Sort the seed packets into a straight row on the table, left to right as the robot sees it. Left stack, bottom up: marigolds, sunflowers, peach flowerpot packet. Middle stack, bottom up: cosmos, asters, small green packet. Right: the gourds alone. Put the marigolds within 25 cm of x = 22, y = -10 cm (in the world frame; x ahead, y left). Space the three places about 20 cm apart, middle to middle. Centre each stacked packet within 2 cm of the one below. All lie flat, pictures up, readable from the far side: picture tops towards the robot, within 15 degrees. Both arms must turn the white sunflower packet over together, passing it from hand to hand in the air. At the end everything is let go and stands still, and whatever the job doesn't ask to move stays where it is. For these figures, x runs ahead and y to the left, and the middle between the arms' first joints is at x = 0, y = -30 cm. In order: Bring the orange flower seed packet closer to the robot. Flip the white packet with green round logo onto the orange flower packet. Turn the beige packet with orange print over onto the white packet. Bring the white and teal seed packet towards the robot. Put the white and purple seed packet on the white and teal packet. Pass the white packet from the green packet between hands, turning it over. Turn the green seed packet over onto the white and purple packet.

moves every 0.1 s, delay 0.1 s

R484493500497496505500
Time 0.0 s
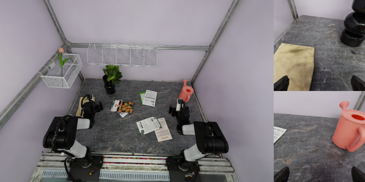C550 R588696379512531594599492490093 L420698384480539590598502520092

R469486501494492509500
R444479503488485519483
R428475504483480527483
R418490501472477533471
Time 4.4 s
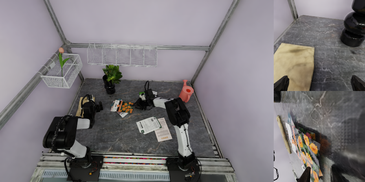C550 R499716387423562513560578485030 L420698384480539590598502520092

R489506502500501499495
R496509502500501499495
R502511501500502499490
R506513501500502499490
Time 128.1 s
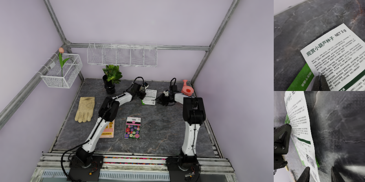C550 R551715401436569533560572466032 L527716425558560555569500428000

R487507499 L497511496497499503500
R484506502 L496511497497499503500
R483503506 L496511497497499503500
R489504504499500499495 L496511497497499503500
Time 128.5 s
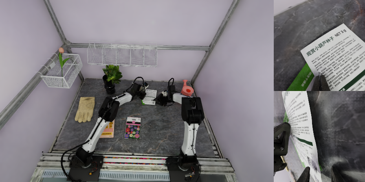C550 R546716402436570532561572466032 L527716425558560555569500428000

R495506502499501499495 L496510497497499502500
R502508499499501499490 L497510496497500502500
R506509497499501500490 L497510496497500502500
R506510496499500500490 L497510496497500502500
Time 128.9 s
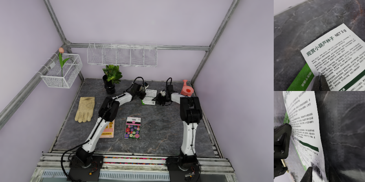C550 R545717402436570532561571465020 L527716425558560555569500428000

R507510495499500500490 L497510496497500502500
R506510495499500500491 L497498496497500502500
R506512495498501499492 L498486495
R507513495497502498493 L491469482
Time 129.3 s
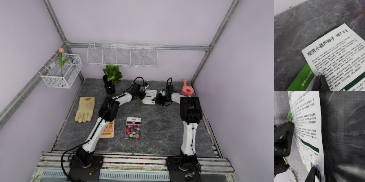C550 R544716403432567531559575469015 L526716425557561555570500428000

R508513494497503497493 L484452470
R508501494498503500494 L480440463
R508490493498504503494 L484427468504501497500
R504477493498505507495 L496427489510501493500
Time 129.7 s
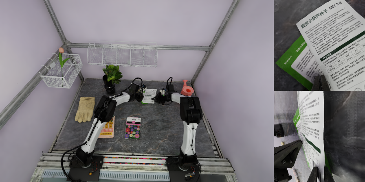C550 R542712404428561534556579475008 L517714409551573546570497429000

R500467495499505509495 L505432505514501491500
R496465498499505511495 L510440515515501491500
R491463502500504512500 L510450514513501492500
R492469501502502510500 L510450514513501492500
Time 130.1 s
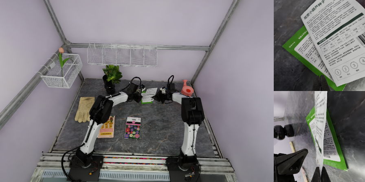C550 R541706405426557536549582471003 L516710408551573546570497428000

R494472500503500507500 L510449515513501491500
R497475498504499505500 L510450515513500492500
R497478497504499504505 L510456513512501492500
R498479497504499503500 L509469511509501494500
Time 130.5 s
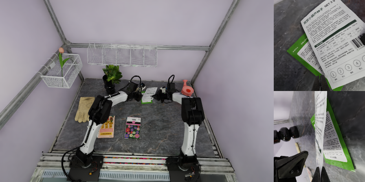C550 R540704406425554537545584469002 L517702410554567551570499428000

R498479497504499503500 L506484508505500496500
R498482497504499502500 L504497503
R499490498502499502500 L502503500
R500499498 L500505499
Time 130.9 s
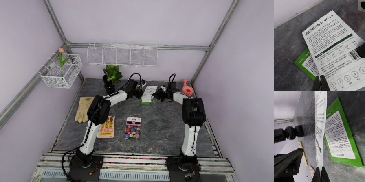C550 R540698406423551539543586474002 L519697412556562555570500428000

R500505498 L500506499
R501506499 L500506499
R501505499 L500506499
R501504500 L499506499
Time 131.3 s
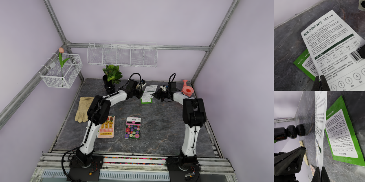C550 R539698405423550539543586474002 L519697412557562555570500428000

R501504500 L499506499
R501504500 L499505499
R500504500 L500505499
R500504500 L499505499
R500504500 L499505499
R501504500 L499505499
R501504500 L500505499
R500504500 L500505499
R500504500 L499505499
R500504500 L499505500
R500503500 L499505499
L500505499
L500504499
L500503499
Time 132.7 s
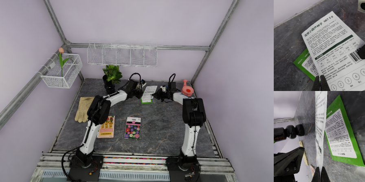C550 R539699405423551538543586473002 L519697412556562554570500428000

L499502500
hold
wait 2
L490498487502502499500
L481495474504503498500
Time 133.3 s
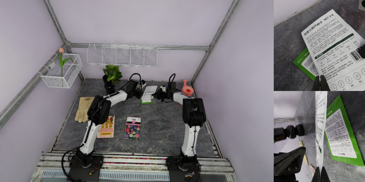C550 R539699405423551538543586473002 L517702409556565552569498428000

L467487457508506496514
L460459457516509492505
L456437461525511488506
L456431464531513486500
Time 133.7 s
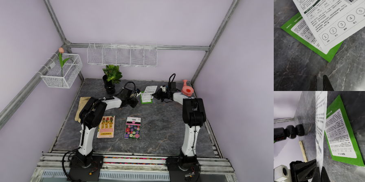C550 R539699405423551538543586473002 L501704391560563549565497424006

R494489491499497501500 L457437460534517487514
R487479481497495503500 L458445457536519489510
R476464465493489507500 L458446455540521490516
R464447452492484511500 L459445453545523492511
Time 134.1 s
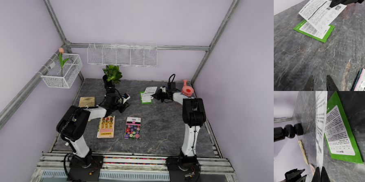C550 R536698400421552531543585468002 L483695376573543553555509417025

R457436441489479515500 L461442449552526494520
R455432437488477517500 L463440446558528497515
R455436435485476518500 L475439449567531502510
R456440431483476519500 L487439452573532507500
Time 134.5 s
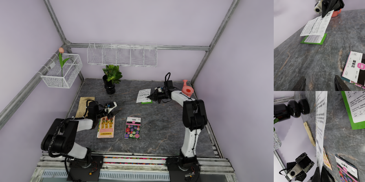C550 R524685386411544511538586465002 L470686364584518552542538418042

R457442429482477518500 L509444472566528509500
R458441429481478518500 L522453491556522510500
R466443439485482516500 L520467499538514507500
R473446449489486514500 L512476501525507504500
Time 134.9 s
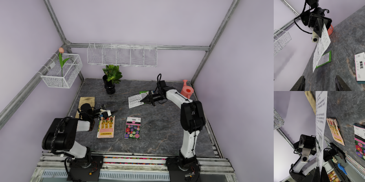C550 R510675368406531484535583456002 L473674360594499534522578441043

R485457467493492510500 L503486498515503502500
R494467481497496507500 L501491498509501501500
R499477489498498505500 L501493499506501501500
R501482492499499504500 L501493499505500501500
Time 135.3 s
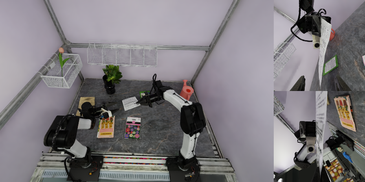C550 R506668362406525477533582453002 L473672360595497532520583449043

R501482492500499504500 L501494500504500501500
R501482492501498505500 L501494500
R501484493501498504500 L501495500
R500490495501499503500 L500497500
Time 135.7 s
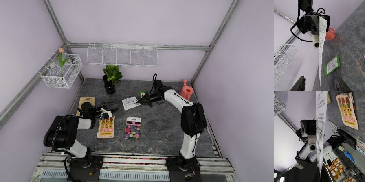C550 R506665360405522477531583453002 L474670360595496531519586452043

R500496498
hold
hold
R499502501
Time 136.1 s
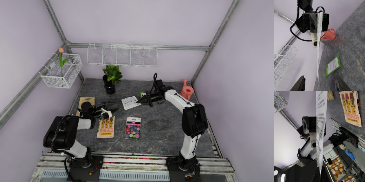C550 R506663360405521476530583453002 L474670360595497531519585452043

R499502501
hold
hold
hold
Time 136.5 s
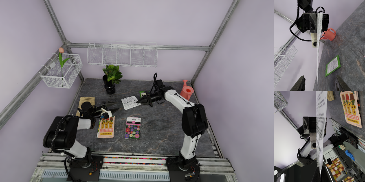C550 R506664360405521476530584454002 L474670360595497531519585452043

hold
R500501500499500499490 L509500504499499499500
L518500508499499498500
L524500511499499498490
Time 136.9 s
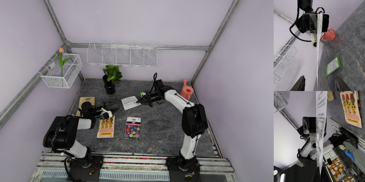C550 R506664360405521476530583454002 L476669359595496530518586452043

L524503515498497498490
L520504516497496498484
L518504515497496498489
L510504513498496499470
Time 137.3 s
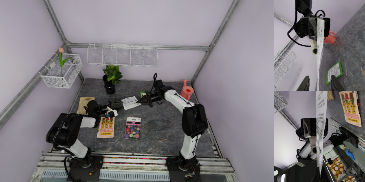C550 R506664359405521476530583452002 L485669362596495529519586452017

L504505510498496499475
L500506507498497499491
L499506506498497499500
L499506506497497500500
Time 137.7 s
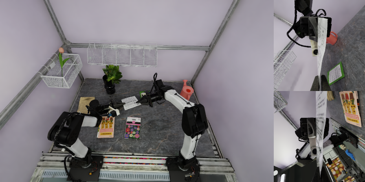C550 R506663360405521476530583453002 L486669362596494529520586453002

L499506506497497500500
R500501501500500500523 L499506506497497500499
R500501500500500500523 L500506505497497500499
R500501500500500501517 L500504504498498500499
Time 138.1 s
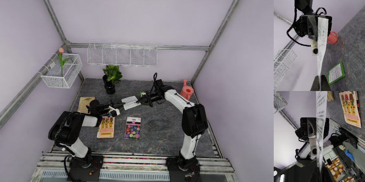C550 R506663360405522477530583454023 L485670364595495532521585451002

hold
L501499497
L501499497
R500502499 L501499497
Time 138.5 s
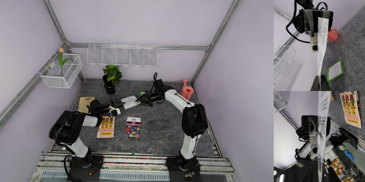C550 R506663360405521477530584455024 L485670365594495533522585451002

R500502499 L501499497
R500502498 L501499497
L501499498
L500499498
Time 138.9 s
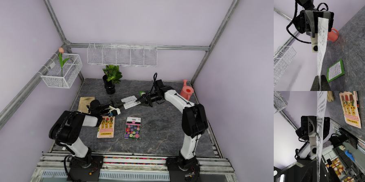C550 R506664360405521477530583454024 L485670365594495533521584451002

R500498499 L500499498
R500498499
hold
hold
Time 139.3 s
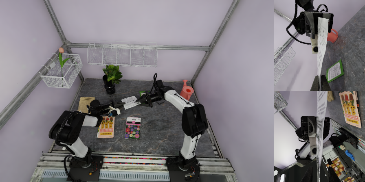C550 R506664360405521477530583453024 L486670364595495532521584451002

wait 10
R507497502 L500500500500500500505
R513497504
R526493508
R536492513
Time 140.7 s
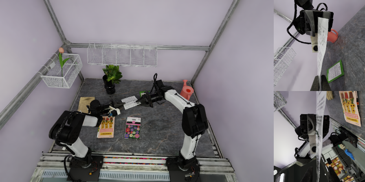C550 R508661359405521476530584456024 L486670364595495532521585451002

R542507509506502493500
R543523497511502485500
R551535487523506473500
R562539486535510463500
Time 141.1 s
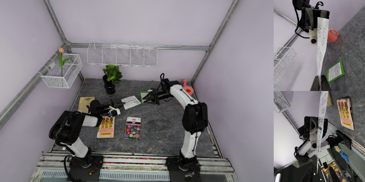C550 R522665359408536484539585465024 L486670364595495532521585451002

R573537495545517456500 L510505499488501497500
R579537509551522453500 L520510497476503494500
R582538521550529452500 L533518496457505490500
R587537528547535453500 L540524498443505488500
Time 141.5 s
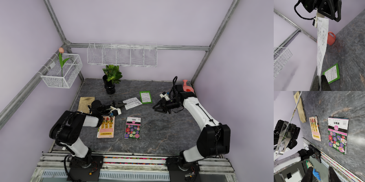C550 R543675351431569524569572491024 L493672360596497526521570432002

R591529531544541457500 L543529500433503488500
R594519532544545460500 L543531500427501489500
R585507530537541468500 L543532498425499491500
R575499527532537475500 L544533498423498493500
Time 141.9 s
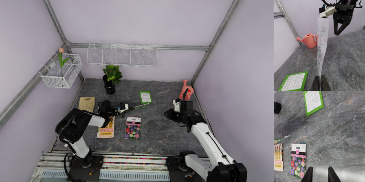C550 R565685351472570566587547487024 L508679356598505519519511402002

R553490526522527483500 L544535495422496495500
R535489521514518489500 L544537493422495498500
R522488517509512494500 L544538489422492500500
R516491513506509496500 L545538487423491503500
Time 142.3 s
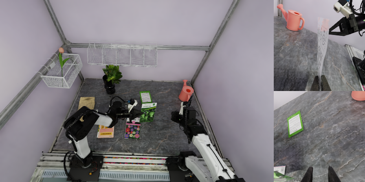C550 R573684354488563577590540481024 L521686352598515513519450415002

R514494510504508497500 L546539484424489505500
R512496509503507498500 L546541482425487508500
R510497507502506498500 L539538483434486509500
R507498505501504499500 L533536485443486510500
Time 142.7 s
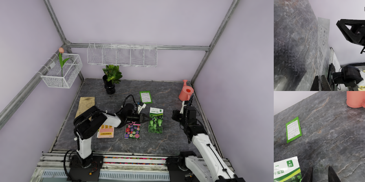C550 R576683356494561579589539477024 L537695343595530502530408476002

R504498503 L518526494462489508500
R501498501 L508518501478492506500
R499498501 L501512504489494504500
R499498500 L501509504495496503500
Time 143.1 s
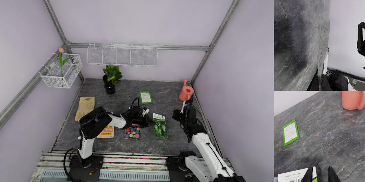C550 R577683356496561579589538475024 L540699341593536500536407501002

R498498500 L501507505498497502500
R498498500 L501506505
R499498500 L502505504
R498498500 L501504502
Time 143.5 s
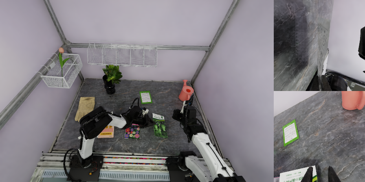C550 R577683356496561579589538475024 L540701342593538502538407503002

R498498500 L501502501
R499498500
hold
hold
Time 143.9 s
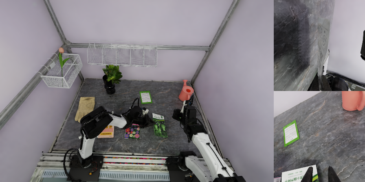C550 R577682357496560580589539476024 L540701342592538502538408503002

R499502499
R499502499
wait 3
L501509500501504496500
L501518499501506493500
L501520499501507492500
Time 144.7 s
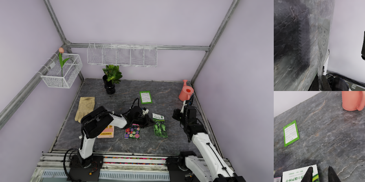C550 R577682356496560580589539476024 L541704342593537501537407503002

L500514498502506492500
L498502500503504497500
L495502500502502504500
L493505499501502515514
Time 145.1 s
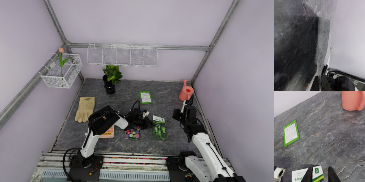C550 R577682356496560580589539476024 L542710342593536497536407500004

L490509499500501525505
L488512498499500530511
L488513498500500531507
L488512494499501524512
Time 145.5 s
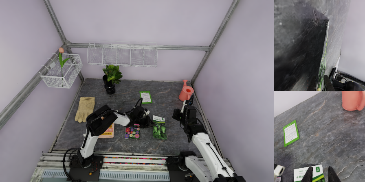C550 R577682356496560580589539476024 L542712344582557498557418498017

L487511492499500516505
L486508492498500510500
L490502494499500505500
L494497496
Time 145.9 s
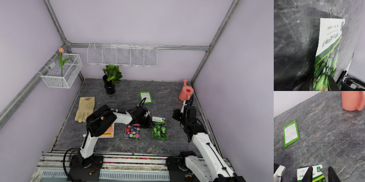C550 R577682356496560580589539476024 L539716343576565497565424499020

L496495497
L496495497
L497495497
L499496498
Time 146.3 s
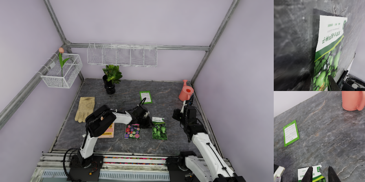C550 R577682356496560580589539476024 L538715342575566497566425499020

hold
hold
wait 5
R488507510499504506500 L492498501
R477514521498508512500 L484496501
